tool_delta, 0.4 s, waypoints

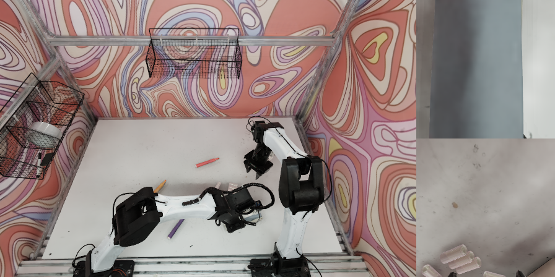R 187 795 461, -12 98 -13, 68 -1 -74, 44. L 114 859 287, 34 93 10, 28 0 -96, 40. Camera 878, 0 77 63, 100 0 0

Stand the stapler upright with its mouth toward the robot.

R500501500499499500499 L512470438503497489460
